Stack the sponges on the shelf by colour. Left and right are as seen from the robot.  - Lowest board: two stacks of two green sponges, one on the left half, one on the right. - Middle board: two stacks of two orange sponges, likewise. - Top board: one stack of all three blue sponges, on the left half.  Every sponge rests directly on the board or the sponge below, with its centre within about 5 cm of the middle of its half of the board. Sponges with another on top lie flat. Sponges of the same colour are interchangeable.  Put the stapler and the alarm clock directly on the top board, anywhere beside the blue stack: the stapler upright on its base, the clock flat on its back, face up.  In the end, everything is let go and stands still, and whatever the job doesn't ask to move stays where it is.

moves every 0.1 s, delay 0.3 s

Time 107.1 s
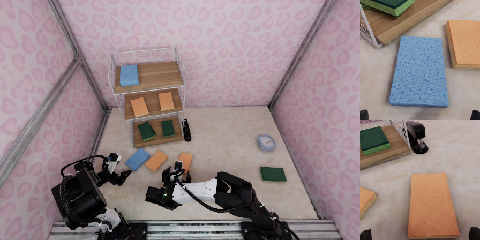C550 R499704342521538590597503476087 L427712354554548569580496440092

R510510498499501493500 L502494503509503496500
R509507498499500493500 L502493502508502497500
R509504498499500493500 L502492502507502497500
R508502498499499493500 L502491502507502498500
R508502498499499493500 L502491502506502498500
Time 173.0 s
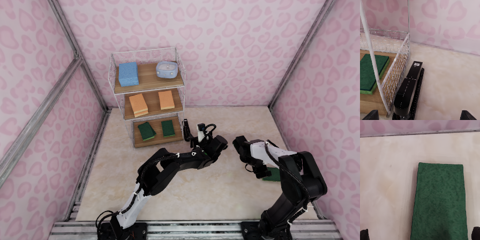C550 R607706345576565505503505400092 L519693393471523593595495531074

R508504482491506498500 L492523505498494505500
R508504482490506498500 L491524505498494506500
R507503482490505498500 L491525503497494507500
R507502482490503497500 L492524501497495507500
R506500481490502497500 L492522499497496507500
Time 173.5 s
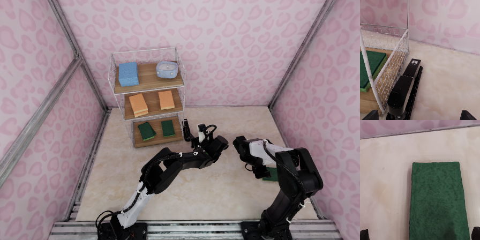C550 R608708345576565500495506400092 L520696395469522592594493533074

R506499482490502497500 L492520498497496507500
R506499482490501497500 L492519498497496507500
R506499482490501497500 L492519498497496507500
R505499484490501497500 L492519498497496507500
R505500486492501498500 L493518498497496506500
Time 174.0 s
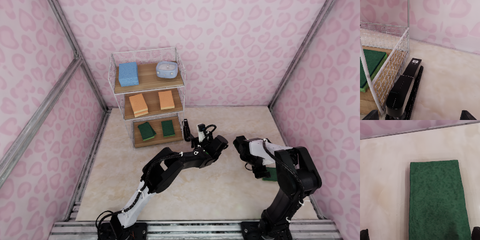C550 R609709345576565498493506400092 L520698396468522592594493534074

R503499490494500498500 L494512499498497504500
R502498494497500499500 L496504500
R501499496 L498498500
L500497500
L501498500
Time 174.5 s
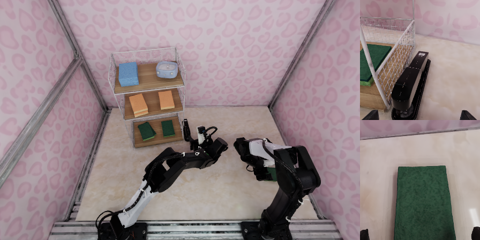C550 R610709341577563492492498400092 L518703395464523590593500537074

hold
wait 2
R497503500501499507500 L502512497500501500505
R493506501501499514500 L504525495500502500505
R492513502502499517500 L500530500
R491518506503499516500 L495534506499501501500
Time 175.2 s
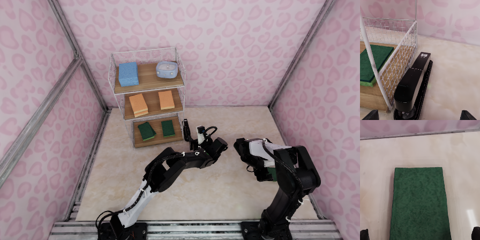C550 R610709340577563491492497400092 L517703395463523590592500538074

R492524506503498512500 L492528512
R494526508503498508500 L491519517
R496525508503498506500 L492513518
R497523509502499504500 L496510516
R497517508502499504500 L502509510499504500500
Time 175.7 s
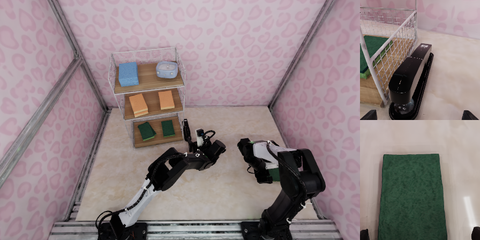C550 R609713338568572491491496400092 L516710397462522590592499539077

R497511508502499503500 L507507505499504500500
R497507507502499503500 L508505503499504500500
R497506506501499503500 L508505502499504500500
R497505505 L507505501498504500500
R497505505 L507506501498504500500
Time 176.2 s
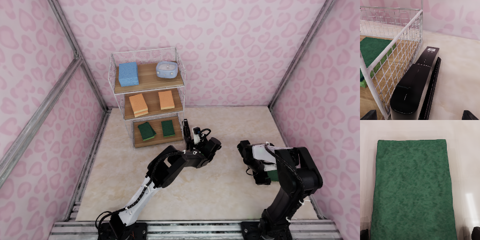C550 R609719339567574492491497400092 L513712402460521589591499541077

R498504504500499502460 L503506506498504500481
R498503503501499501460 L500504511499503500481
R499500503501499501460 L496502518500502500474
R499499501500500500460 L492500523500501499485
R499496501500500500460 L491499524500501499487
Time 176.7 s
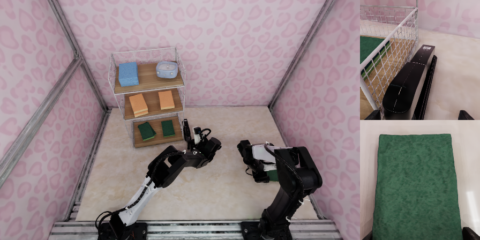C550 R609720340566575493492497400066 L514713402463522590592500538065

R499494501500500501460 L492498521500501499494
R499489501 L496498513500501499494
R499484501 L500499506
R499474501 L502500502
R500465501 L502500502
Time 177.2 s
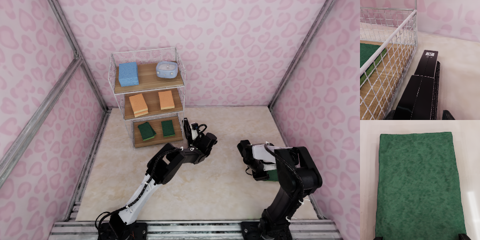C550 R609720340566575493492497400057 L511713410463522590592500538041

R501468501 L501500502
R501476499
R501486497
R501489497 L501499500500500500461
R501490499 L501499499500500500461
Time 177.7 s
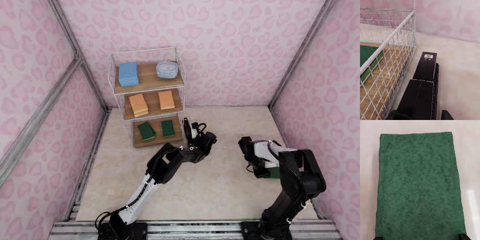C550 R608714341564576494493498400057 L511713411464522590593499537040

R501490500 L501499499500500500474
R501490501 L500499499500500500474
R501492502 L500496499500500500474
R501495501 L500494499
L500489499
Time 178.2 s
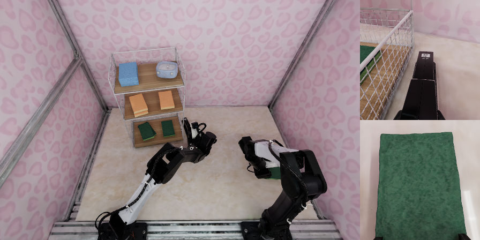C550 R608712340564576492493496400057 L512713411464523591593499537027

L500484499
L500480499
L500477499
L500475498
L500472498
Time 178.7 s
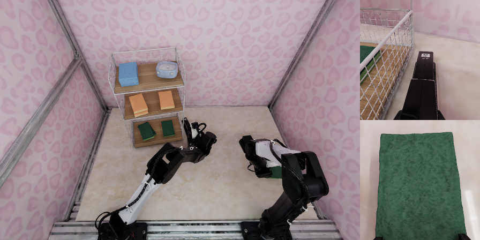C550 R608711340564576493493497400057 L512713411465523591593499537027

L499469498
L500467498
L500466499
L500467499503499499490
L500468500503499498490
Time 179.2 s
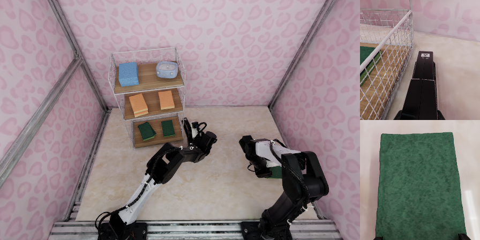C550 R608711340564576493493497400057 L512713411465524590593501536027

L500468500503499498490
L500468500503499498490
L500468499504499498490
L500469500504499497490
L500472500505499496490
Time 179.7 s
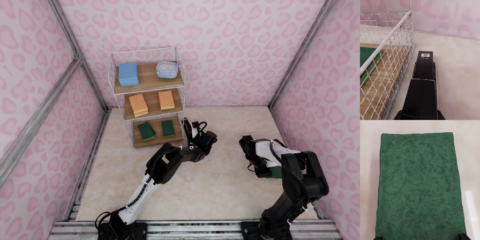C550 R608711340565576493493497400057 L511713411465525590593503536027

L500481500504498497490
L499493500502498499490
L498503499
L498505500
L498504500
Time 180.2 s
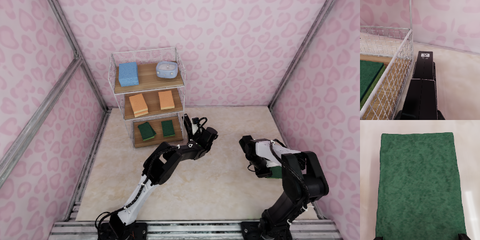C550 R608711340565576493493497400057 L512704411465523591593500536027

L499505500
L499505500
L500505500
L500507500
L500507500
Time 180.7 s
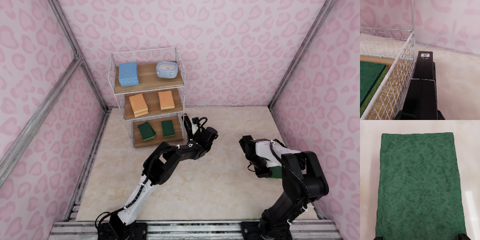C550 R608711340565576493493497400057 L511703411464522591593500537027

L500507500
L500508500
L500507500
L500505500
L500502500
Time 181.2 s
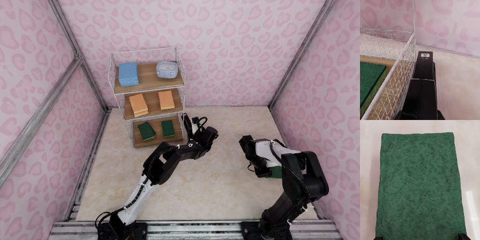C550 R608711340565576493493497400057 L511703411464522591593499537027

hold
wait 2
L504491502
L509481503
L514469502500502499490
L517463498499503499490
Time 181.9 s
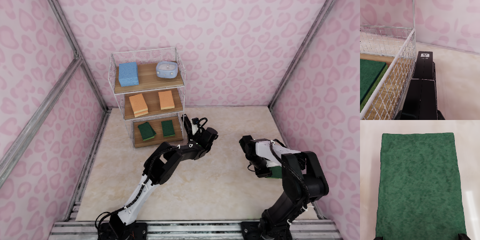C550 R608711340565576493493497400057 L511704411463523590593500537027

L517463487497506500490
L518458479496508500490
L517450474496510498490
L513451480498509496490
L508450477499510496490
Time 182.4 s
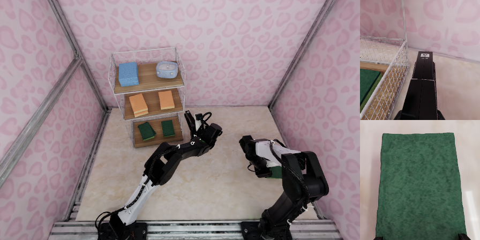C550 R608711340565576493493497400057 L516697411465524591593502536027

L505457473498511497490
L505461467497513499490
L505466473497512499490
R490494502500496500490 L505462471499513498490
R479489504500492501490 L502460469500513499490
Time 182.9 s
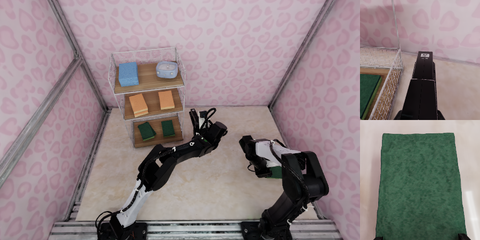C550 R608711340565576493493497400057 L521684403474526593596501527027

R471483505500489501490 L499459465500514500490
R474483504500490501490 L501461472501512498490
R472484502500490502490 L499459472502512497490
R469487498500489503490 L496460471503512498490
R462488495499486504490 L492461466503513499490
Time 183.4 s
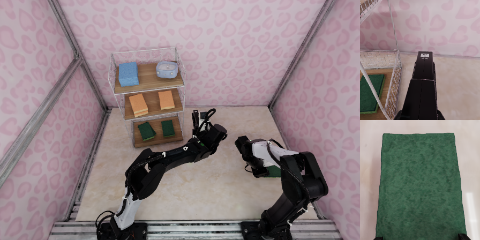C550 R603709341565576498501497400057 L521673392485529595599502515027

R468490495499489504490 L496463473504512498490
R468494492498489505490 L495459474506511497490
R465497490497489505490 L492459474507511497490
R459499488497487506490 L488459470507512498490
R466499488497490505490 L491463475506511497490
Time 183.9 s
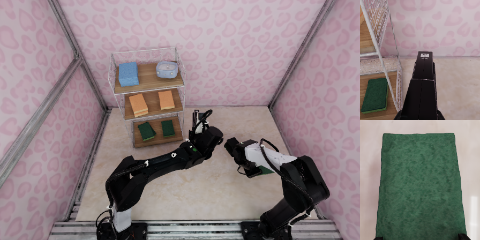C550 R592705341564576510517499402057 L518662382495527596600502504027

R467501488496490505490 L490459476507510496490
R465502487496489505490 L488460477508510496490
R459502486496487505490 L484461474509511497490
R466502488496489504490 L488466478508510497490
R466503489496490504490 L486462480509509497490
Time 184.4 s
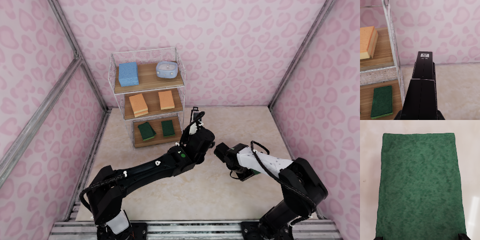C550 R580705339559578520533499406057 L513650374503521598600501496026

R464504490496489503490 L485461481510509497490
R457505490495487503490 L480461479511509497490
R463506492495489503490 L484465482510508497490
R463507493495489503490 L483463484510507496490
R461507494496488503490 L482462485511507497490
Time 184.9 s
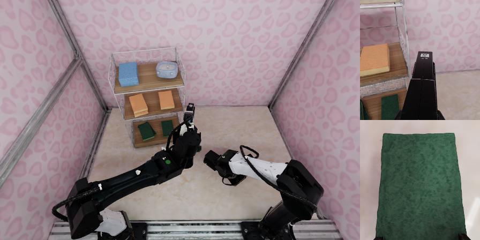C550 R567705336552580530550500413057 L505639367509513599600501491026

R453508495496485503490 L478462485511507498490
R459507496496488503490 L481467488510507498490
R459507498496487502490 L479464490511506497490
R458507499496486502490 L479465491511505498490
R452508499496483501490 L477464491511505499490
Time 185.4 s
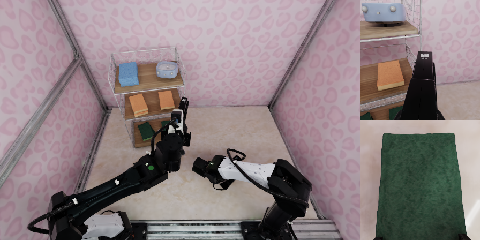C550 R554707334546581536563499422057 L496626362512503599599500488026

R460508499497486501490 L482468492510505498490
R460507501497486501490 L481466494511505498490
R459507503497485501490 L480463496511504499490
R452506506498482501490 L477458498512504499490
R459506505498485500490 L482459496511505498490
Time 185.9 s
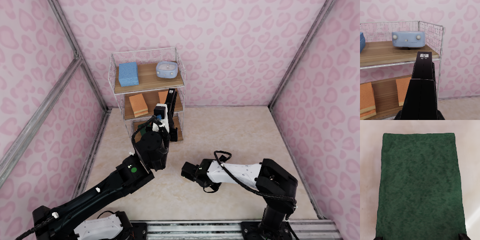C550 R541709335539582542574499433057 L485615361510495599600499490026

R459506507499484500490 L482455498510504498490
R458505511500483499490 L482454501509503498490
R453504514501482499490 L478453506509501499490
R460503512501484499490 L486463505507502500490
R460502516502484499490 L491471512503502502490
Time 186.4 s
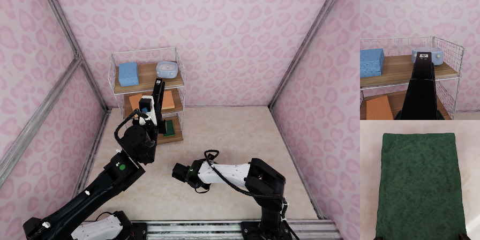C550 R527711338531582548585498447057 L473604364503487599600498496026

R459501521503483498490 L495475519500501503490
R453501527504481499490 L491473526498498502490
R463501522504485499490 L496479517
R466500524504485499490 L499484518497501500490
R464498529505484499490 L501489522494500499490
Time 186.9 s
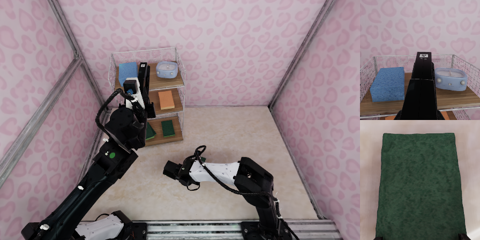C550 R515712344524581553592498462057 L464594370494486599600498506026

R458497536506483499490 L501488530492498498490
R465498531505486500490 L502493523493499498490
R468497533506487500490 L502502523491499498490
R468496535506486500490 L502507524489498497490
R463494542507485500490 L502506530488496496490
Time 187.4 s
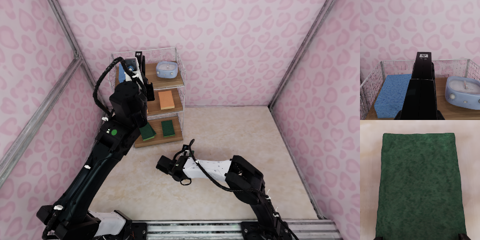C550 R505712353516579560598497478057 L462588381485494599599500515026

R468494536507488501490 L503507524491498496490
R470494537507488501490 L503515522490499496490
R471493539507488501490 L502520522490499496490
R467491546508487502490 L502518527491498495490
R472492539507489503490 L502515521493499496490
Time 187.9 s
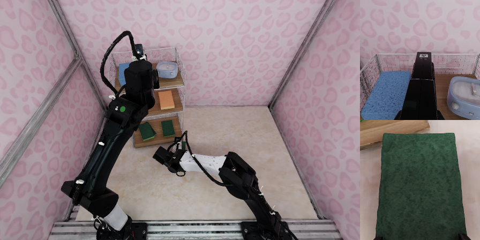C550 R497711365509575565599495491057 L463591392479509597598501521026

R473491539507489503490 L501516517495500497490
R472490540507489504490 L500515513496501497490
R467489546508488505490 L499510514499502496490
R472491537506489505490 L501505512500502496490
R474491538506489505490 L503506513501503497490
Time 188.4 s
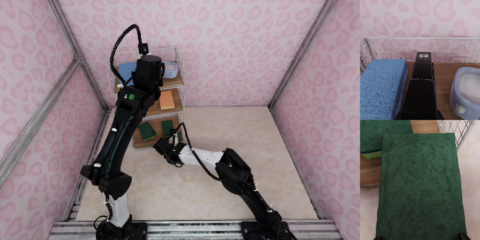C550 R493709379505571571600493500057 L464600401474521594597503526026

R474491539506489505490 L504506513502504497490
R471489539507489506490 L503504512503504496490
R474490538507490506490 L502505514504504496490
R478492533506491505490 L502500512505504496490
R478492528505491506490 L502498510506504496490
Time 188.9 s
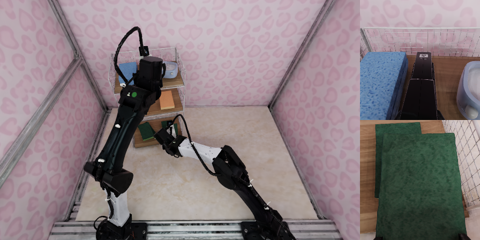C550 R489707393499566575599492508057 L463606405472525593596504527026

R479495524505492506490 L502497505504505497490
R479497520504493506490 L503495502503505497490
R479499518504494506490 L502493499502505498490
R481498514504494506490 L502494498502505498490
R483499512503495506490 L502493498502505498490
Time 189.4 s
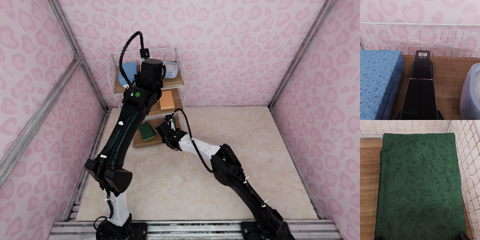C550 R487707403496563577599492512057 L462609409472524593596502528026

R484499512503495506490 L503494498502505498490
R483501513503496507490 L503494497502504498490
R483503513503496506490 L503494497502503499490
R483501512503496507490 L503494498
R484498510503496507490 L501494499
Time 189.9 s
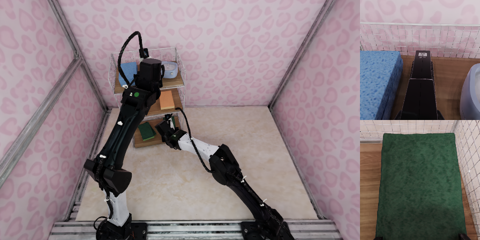C550 R486709406495563578599491513057 L462610410474524594596501526026

R485495509503495507490 L500494499
R484493509503496507490 L500495499
R484494508503496506490 L499494498
R484493508503496506490 L499495498
R486495507503496506490 L499495499
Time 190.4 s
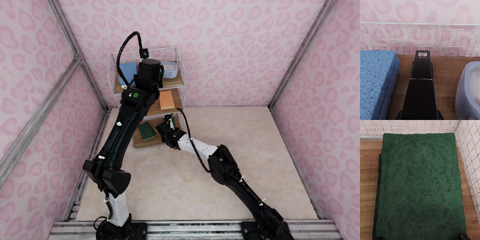C550 R486711407495563577599492513057 L463610409477524594597500524026

R488496506502496505490 L499496499
R491497504502497504490 L499497500
R494497503502498503490 L499498500
R497497502 L498499499
R499498501 L498498499
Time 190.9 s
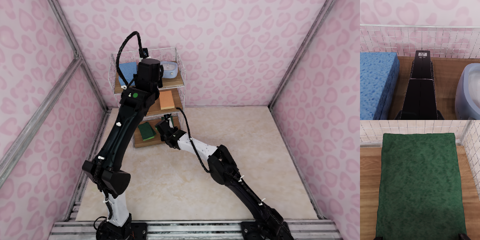C550 R483710409491562578599495516057 L463609409477523595597500524026

hold
R502502499
R503502499
R502503498
R502502499
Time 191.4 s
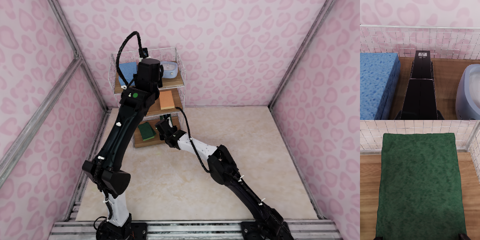C550 R482709410488560579598497517057 L463608409477523594597500524026

hold
hold
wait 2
R501499499500501499523 L500499500500500500514
R501499499500501499523 L500499500500500500510
R501499499500501499521 L500499500500500500509
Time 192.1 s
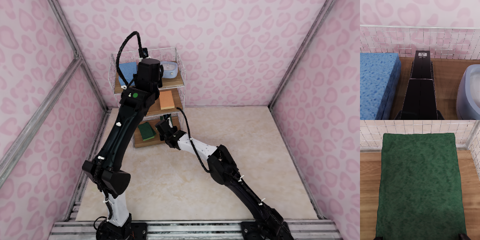C550 R482710410488560579598497517057 L463608409476523594597500524026

L501506501
L502513503496500501500
L503516504495501502500
R499495495 L505514498495501502500
R498491490500499501500 L508513491495501501500
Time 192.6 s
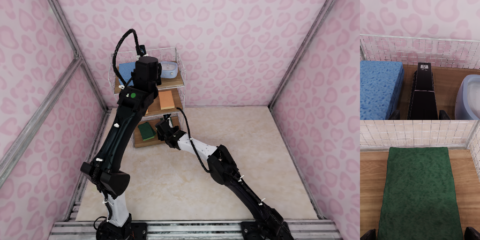C550 R482710409488560579598496517079 L462604408476519595597497525035

R500488487 L508510485495501501500
R500483484 L508505480496501501500
R496469484504500505500 L504499477
R493462483506501506500 L502499477
R493465479508502507500 L503501477
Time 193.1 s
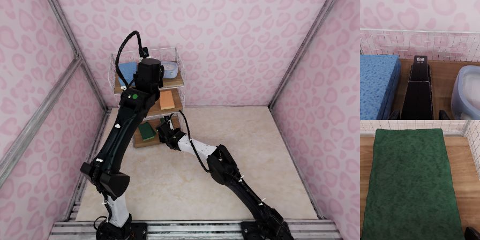C550 R485715407492563577598492517079 L464606406477521595597499524035

R494470475509503508500 L504505478497499500500
R499477470508502507500 L505507475496499500500
R500477471507501508500 L504508474496500500500
R500475476507500509500 L503507476496500500500
R498471482507500510500 L501509478497500500500
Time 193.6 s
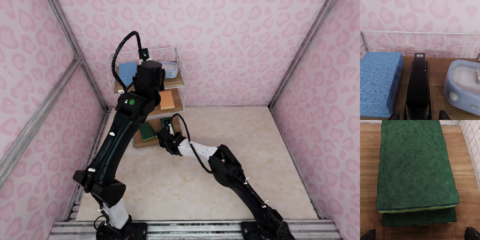C550 R486713398493562578598490516079 L466602397478520596597499523035

R496470487507500510500 L500511481497500500500
R495471489507500509500 L501514485497501500500
R495473490506500508500 L502511488
R496476490505500507500 L502509491
R496477491505500507500 L503508492499501500500
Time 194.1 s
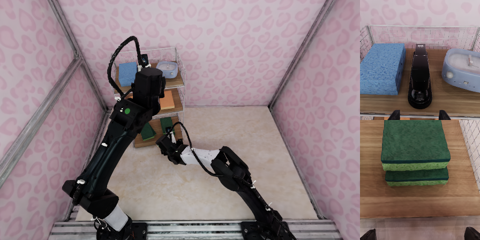C550 R488713388492560579598491517079 L467601387480521596598499521035

R497477491504500507500 L502508493
R497477491504500506500 L502508493
R496477492504500506500 L502506494
R495478494504500506500 L503506497
R495479496504500506500 L502507500
